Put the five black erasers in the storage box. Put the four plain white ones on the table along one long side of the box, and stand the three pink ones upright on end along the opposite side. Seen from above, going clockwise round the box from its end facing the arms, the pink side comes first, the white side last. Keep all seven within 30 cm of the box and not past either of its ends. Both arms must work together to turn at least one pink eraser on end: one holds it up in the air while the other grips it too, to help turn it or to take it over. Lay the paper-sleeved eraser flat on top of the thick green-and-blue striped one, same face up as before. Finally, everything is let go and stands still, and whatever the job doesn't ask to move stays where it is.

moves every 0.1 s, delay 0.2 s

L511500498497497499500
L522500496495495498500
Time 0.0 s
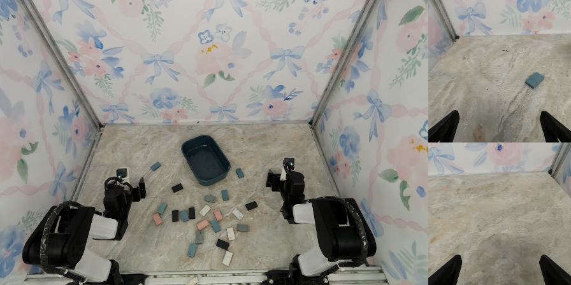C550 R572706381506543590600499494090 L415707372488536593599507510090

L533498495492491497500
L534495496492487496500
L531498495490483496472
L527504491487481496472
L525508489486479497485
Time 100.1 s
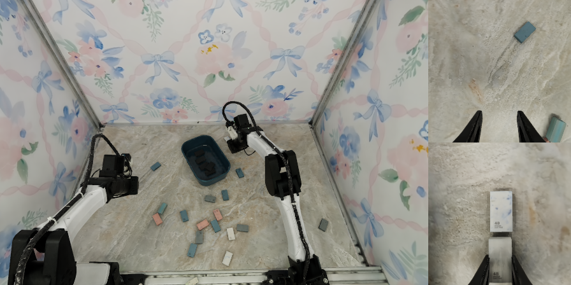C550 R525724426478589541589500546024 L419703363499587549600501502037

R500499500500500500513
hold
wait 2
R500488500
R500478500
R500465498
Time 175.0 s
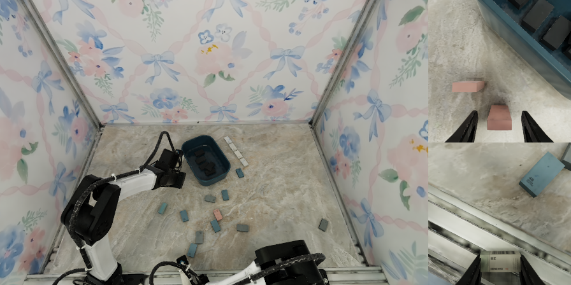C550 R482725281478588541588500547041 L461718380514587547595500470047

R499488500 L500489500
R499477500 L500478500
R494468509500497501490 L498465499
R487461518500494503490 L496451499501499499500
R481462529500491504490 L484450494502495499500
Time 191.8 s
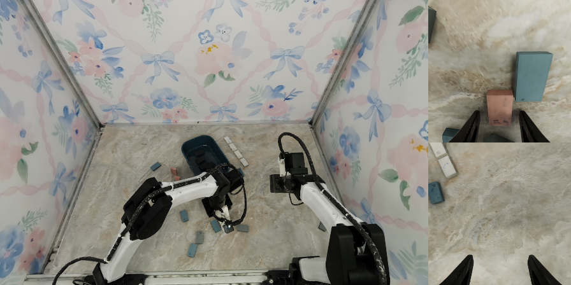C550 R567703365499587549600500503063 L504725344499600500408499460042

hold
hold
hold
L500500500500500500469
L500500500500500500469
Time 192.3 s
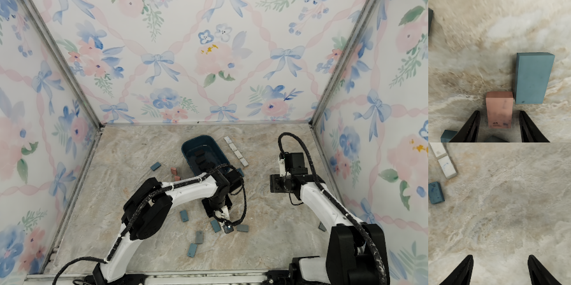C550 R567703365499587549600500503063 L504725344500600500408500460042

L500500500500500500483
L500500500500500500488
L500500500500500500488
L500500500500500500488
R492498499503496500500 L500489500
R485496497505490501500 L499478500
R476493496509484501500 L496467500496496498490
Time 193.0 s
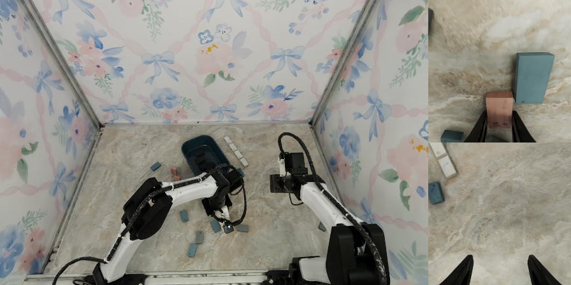C550 R567703364499587549600500503063 L504725344500600500408500460023

R468487498512479502500 L494458502492492496490
R462484500514476502500 L491458501488487492490
R461483501515475503500 L487460501484482490490
R461484500515474504490 L485463499482480488490
R461484500514474505490 L489465497482480486490
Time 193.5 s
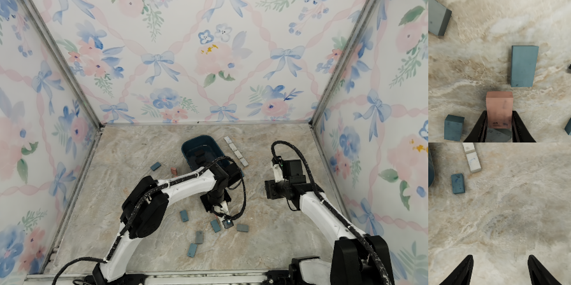C550 R558702361487582555597500524063 L501718345502600491412498452023

R459483500514473506494 L493466495483480484490
R458483500514473506500 L494467494483480483490
R457483498514473507500 L493470493483480482490
R457482497514473508500 L494471495483480481490
R456481496514473509500 L496472497485480479490
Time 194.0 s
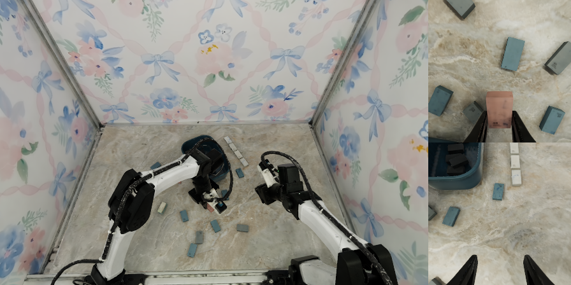C550 R545700359465574557586501551054 L494713346520595475426497432023

R456481496514473510500 L499471500487480478490
R455481495513472511500 L500470501488480477490
R455483494512472511500 L502470503489481476490
R455485493511472511500 L502470505491481475490
R455485492510472512500 L502470506492480474490
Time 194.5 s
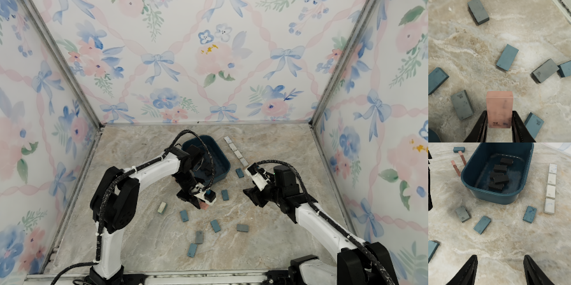C550 R532696357441562552567501574054 L488709345544583467445496416023

R455484491509472513500 L502470507493480474490
R455482491509472513500 L503469508494480473490
R453479492510472514500 L504469510496481472490
R452475494510472515500 L503469511497481472490
R452473495510473516500 L504468513499481472490
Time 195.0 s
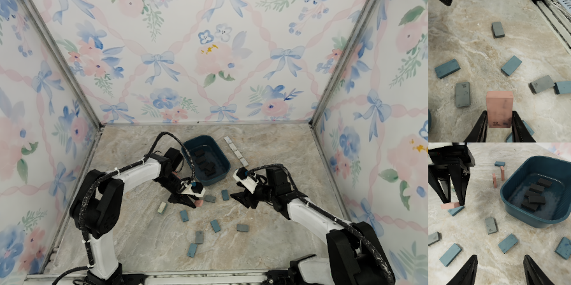C550 R519697354423553535544504590054 L484707345567569472466495406023

R455474494509474515500 L504467514500483473490
R465477494508479513500 L506468514502487477490
R469480495507483511500 L507469515503490479490
R473482495505485510500 L507471513504491481490
R474484496505487508500 L505473511504492482490
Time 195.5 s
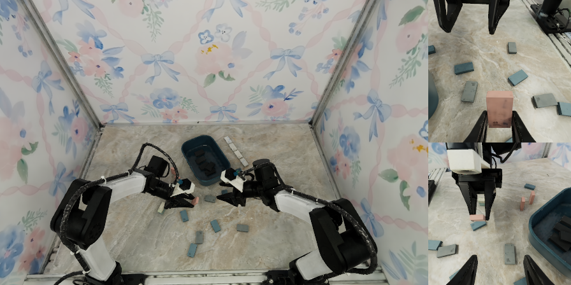C550 R504693351409539514516503599054 L482705346586550487488495401023

R477485497504488508500 L505472511505493484490
R481486497504490507500 L505472512506495486490
R483488498503492506500 L506473511506496487490
R484489498503493505500 L506474509506497488490
R484490499502494504500 L506476507505497489490
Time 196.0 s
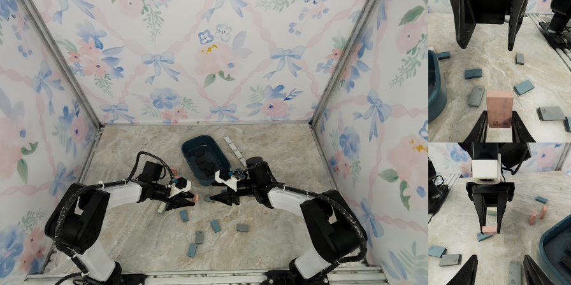C550 R498692350406534505506502600054 L483704347592540496498495400023

R484491499502494504500 L507476507506497489490
R487491499501495504500 L506476506506498490490
R490491499501496504500 L505476505506500492490
R492491500501497503500 L505476505507501493490
R493491500501497503500 L504477504506502494490
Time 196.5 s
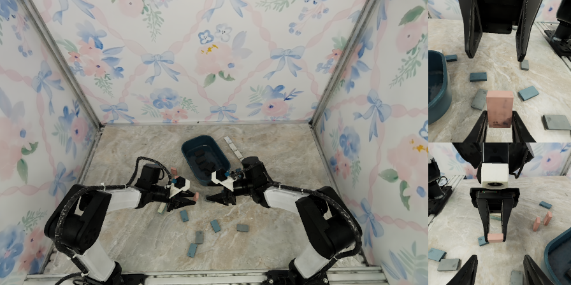C550 R495692350405532502502501600054 L483704349594535502504495400023

R493492499500497503500 L504478503506502494490
R493492499500497502500 L503482502505502495490
R494493499500497502500 L503488502504502496490
R496496500 L501494502
R499500499 L501498502
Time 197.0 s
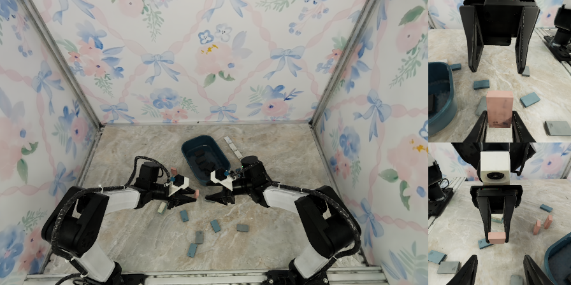C550 R493690350405531501500500600054 L484699349595531502502499400023

hold
hold
hold
hold
L500502500
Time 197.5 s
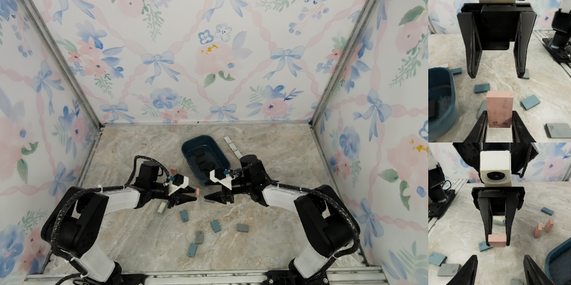C550 R493690350404530499499500600054 L484697350596529501501500400023

L500502500
L499502500
L499502500
L500502500
L500502500
hold
L499502500
L500502500
L500502499
L500502500
L499502500
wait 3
R494502500
R488503499
R488503500
R488503503
R490501507502503500500
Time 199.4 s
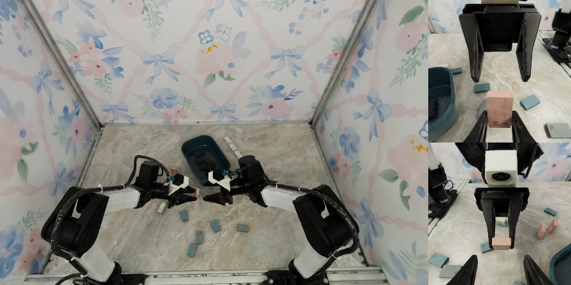C550 R491690348405530497497501600054 L484698349596529501501500400023

R489501507502503500500
R489500507502503500500
R491499508502503500500
R491498509503503501500
R490497509503503501500
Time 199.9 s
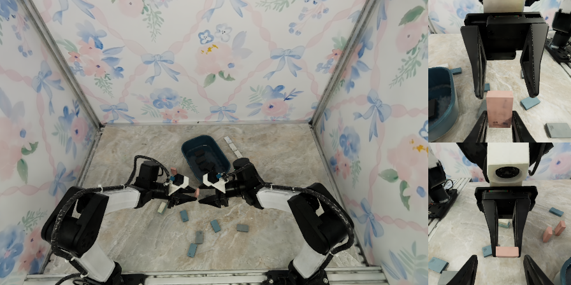C550 R487693347405531497497502600054 L484698349596529501501500400023

R490496509503503501500
R492495509503502501500
R495494510503502501500
R497495510503502501500
R497496508502502501500
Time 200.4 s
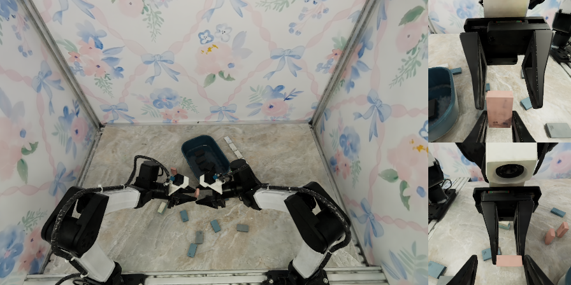C550 R485693347405531497498502600054 L484698349596529501501500400023

R498497508502502501500
R498497508502502501500
R498496507502502501500
R499496505
R499497503
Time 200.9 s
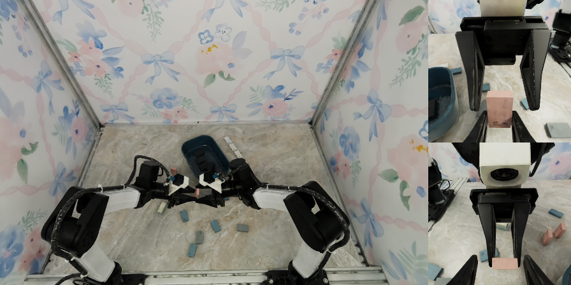C550 R484693348405531498499501600054 L484698349596529501501500400023

hold
hold
hold
hold
R500500500500500500461
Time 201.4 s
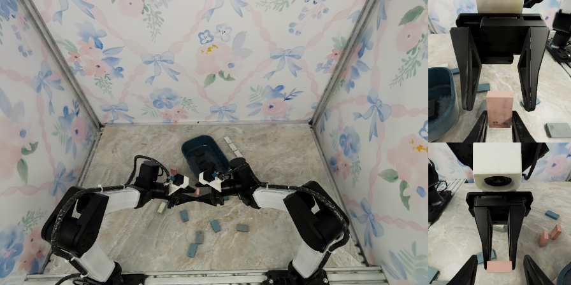C550 R484692349405530500500500600053 L484698349596530501501500400023

R500500500500500500461
R500500500500500500480
R500500500500500500491
R500500500500500500491
R500500500500500500491
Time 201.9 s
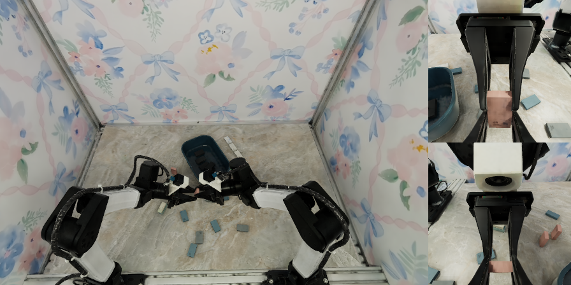C550 R484692349405530500500500600024 L484698350596530501501500400023

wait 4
L500500500500500500523
L500500500500500500523
L500500500500500500517
hold
hold
hold
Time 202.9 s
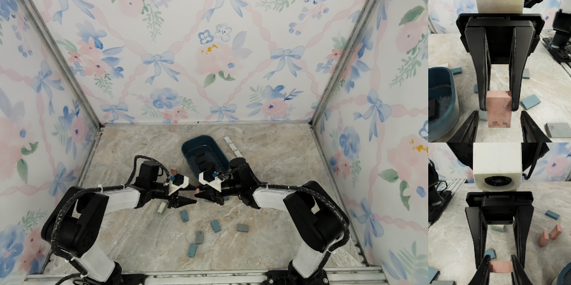C550 R484692349405530500500500600024 L484698350596530501501500400045

R510497500 L490497500500499501500
R520494500500501500490 L480495500
R519494501500508499490 L467493501500492503500
R517493502500515498490 L460489500501487504500
R508497501500520497490 L458489497501483506500
R502499506499524496490 L459497497499480508500
R498501510499527496490 L460503499497477510500
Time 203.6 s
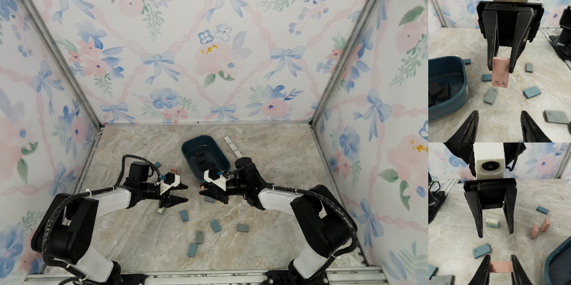C550 R489690351406532511511500599024 L473696350593533513514500401045

R498502513499529496490 L461506500496475510500
R499502515499530497490 L461506502495474510500
R500502517499531497490 L461505503494474510500
R500501517499532498490 L461506503493473510500
R501501518498532498490 L461507502492473509500
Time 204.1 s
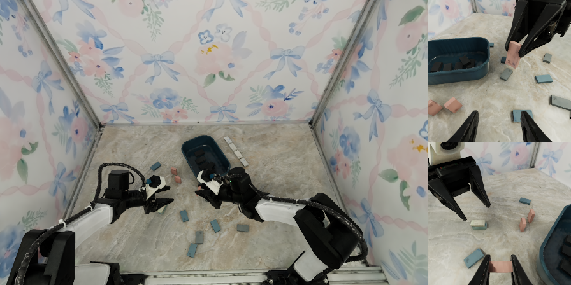C550 R485692352414538534536500593024 L460696350583543536538502408045

R500501518498532498490 L461509500491472508500
R500501521499533498490 L460510501490472508500
R499504521498533498490 L460510501489472508500
R501508520497533497490 L460510501489472507500
R502509518496533497490 L460510500489471506500
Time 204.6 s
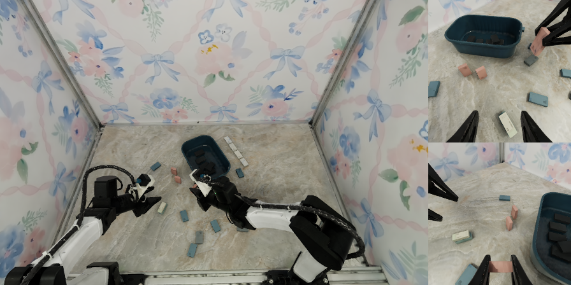C550 R481692356430541559564500576024 L446696351563554556565502424045

R503509517496533497490 L460508499490471506500
R503510516496532497490 L460507499490471506500
R504512515496532496490 L460507499490471505500
R505514514496532496490 L459506500490471505500
R506515512496532496490 L459502502491470504500
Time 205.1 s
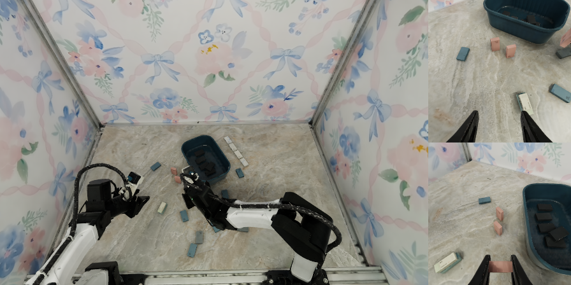C550 R475695361457546578588502547024 L432700350536567565587500451045

R506516510495532496490 L459498504492470504500
R507517509495532496490 L459496505493470504500
R508519507495532495490 L459497504492470503500
R510521506495531494490 L459499502491471502500
R511525504495531493490 L459499501491471501500
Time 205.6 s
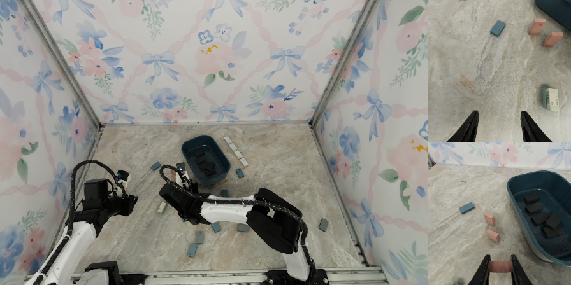C550 R468698366485551585599505515024 L419702350512577563598499482045

R513527502495530493490 L461498501492471501500
R518522499496523492490 L471497500495478501500
R521521496497519491490 L476496500496482501500
R522519495498515491490 L478496500497484501500
R515517498499513492490 L479495501497485501500
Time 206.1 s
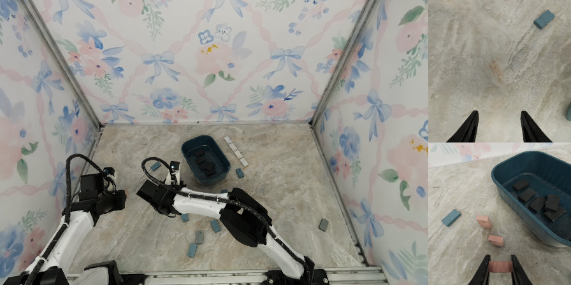C550 R464705370507557582599507486024 L409704350496584555600499508045

R514517497499511492490 L481495501498486501500
R514514497500509491490 L484494501499489501500
R515511496500506491490 L486495501500490501500
R515510497501504491490 L486494502500491501500
R513509497501503491490 L487494502500491501500
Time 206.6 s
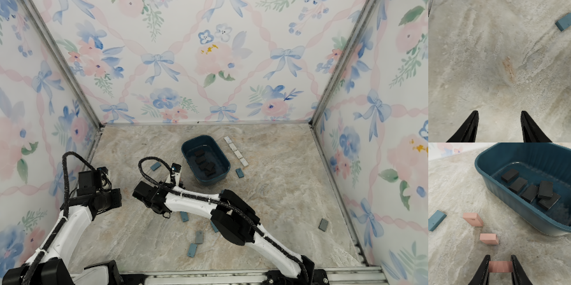C550 R465711370518560578596507472024 L404704349490586549598499522045

R511511498502502492490 L486494502500491501500
R511509498502502492490 L489494502500493501500
R511506498502501492490 L491494502501494502500
R511504498502501492490 L493493502501496502500
R511504498502501492490 L493493502502496502500
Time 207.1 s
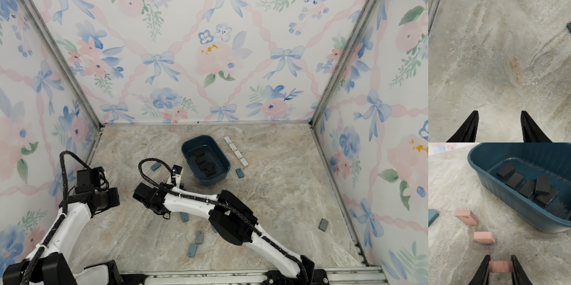C550 R465713370520560577595506470024 L401705349488588546596499528045

R511505498502501492490 L494493502502497502500
R511504498502501492490 L494493503502497502500
R510505498501500492490 L494493503502497502500
R508505498500500493490 L496494502
R506505498500500495490 L497497500
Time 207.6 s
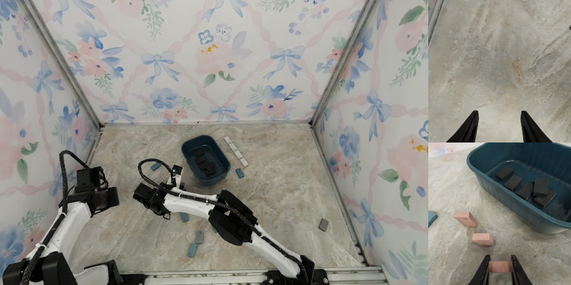C550 R467713370522558578595504470024 L400704350486587547595500530045

R504503499
hold
hold
R499498500
R499498500
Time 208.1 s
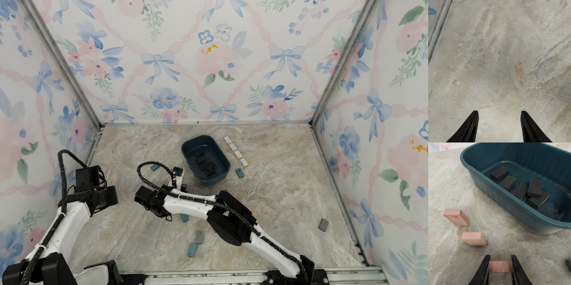C550 R468715369525557579595499470024 L399703350484587547595500531045

R499498500
R499498500
R499498500
R499498500
R499498500
R499498500
R499498500
R499498500
R499498500
R499498500
R499498500
hold
R499501500
R499504500
R499506500
R499509499
R499511499
R500510499
R500509500
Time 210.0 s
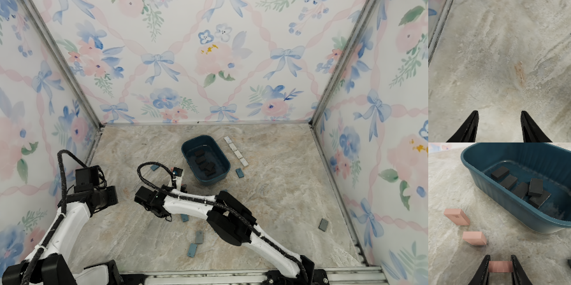C550 R468715369525556579595500470024 L399703350484587547595500531045

R501509500
R501508500
R501508500
R501508500
R501507500
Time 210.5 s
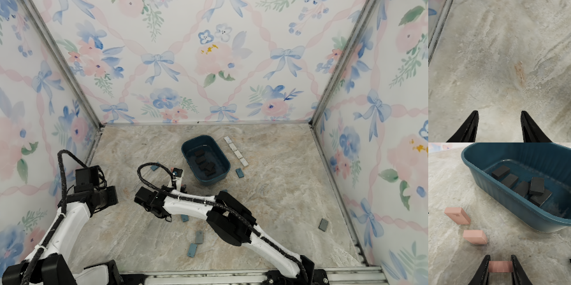C550 R468715369524556579595501470024 L399703350484587547595500531045

R501507500
R501507500
R501506500
R501504499
hold
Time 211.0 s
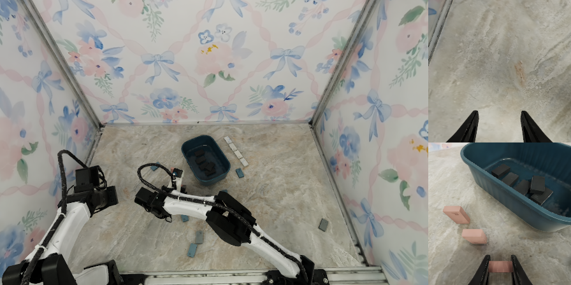C550 R468717369525556579595500470024 L399703350484587547595500531045

hold
hold
R500499500500500500528
R500499500500500500528
R500499500500500500519
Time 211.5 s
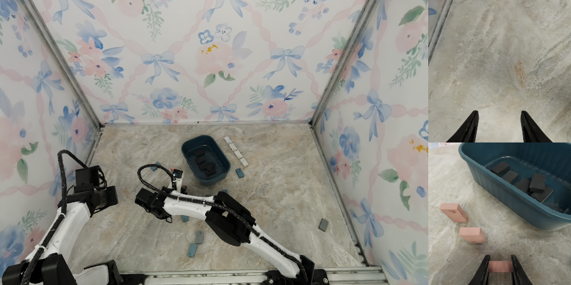C550 R468717369525556579595500470032 L399703350484587547595500531045

hold
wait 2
R500488500
R500478500
R500464500
R498450501
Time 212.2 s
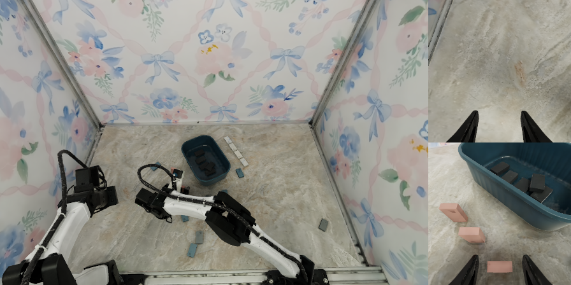C550 R469717369526557578595498470051 L399703350484587547595500531045

R508447501500499503500
R520447500498498504500
R533455499497497504500
R536462500496496506500
R537472503496496507500
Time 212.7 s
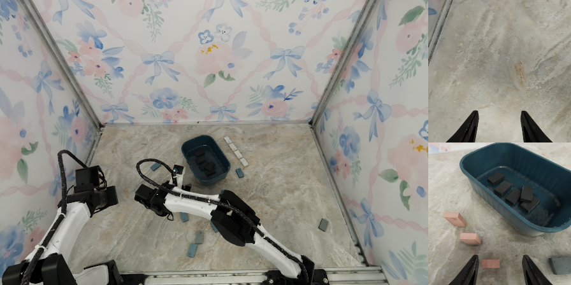C550 R472708367526558577596495471051 L399703350484587547595500531045

R535480504496495508500
R532483503496494508500
R530484503496493509500
R529483503496493509500
R529483504497493509500
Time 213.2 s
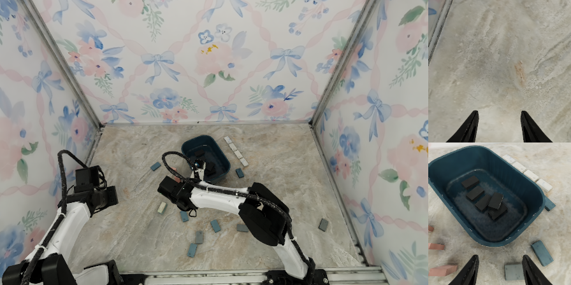C550 R494703366524565572597492475051 L399703350484587547595500531045

R529485503497493508500
R530487503497493508500
R530488503496493508500
R531488503496492508500
R530488502497492507500
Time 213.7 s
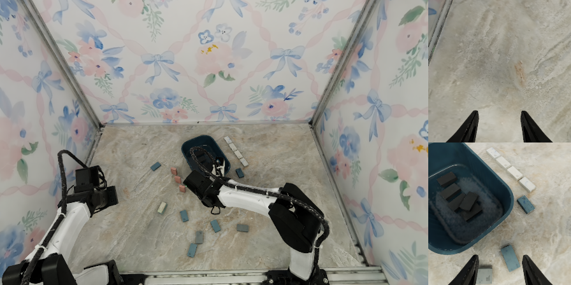C550 R511702366519571568598494480051 L399703350484587547595500531045

R530489502497491507500
R529490502497491506500
R530491502497491506500
R530491502497491506500
R530492502497490506500
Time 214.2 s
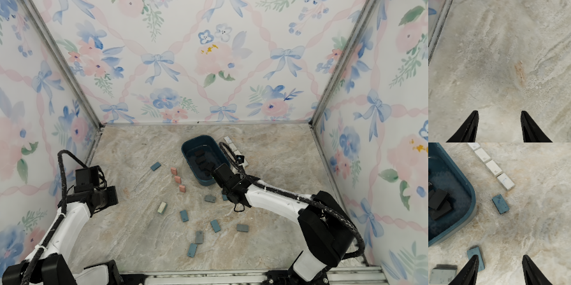C550 R529702365514577562599495484051 L399703350484587547595500531045

R530492502498490506500
R529493502498490505500
R529493502498489505500
R529493503498489505500
R529493502498489505500
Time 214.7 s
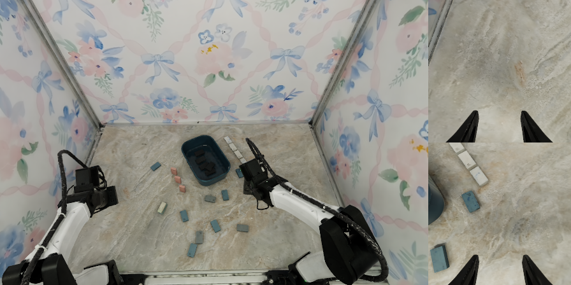C550 R545703364511582556599496487051 L399703350484587547595500531045

R525493501499489504500
R515493501500489504500
R511494500500489503500
R509494501500490503500
R510493502501492503500
